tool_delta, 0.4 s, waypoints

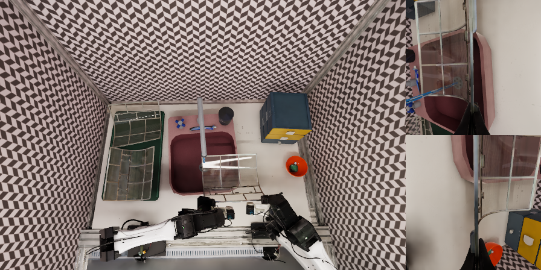R 261 960 57, -21 84 50, -1 -52 86, 0. L 37 947 45, 37 80 47, 0 50 -86, 1. Camera 1150, 0 94 35, 100 0 0

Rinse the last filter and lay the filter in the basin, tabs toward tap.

R570502523502506495499 L434508469500495495499
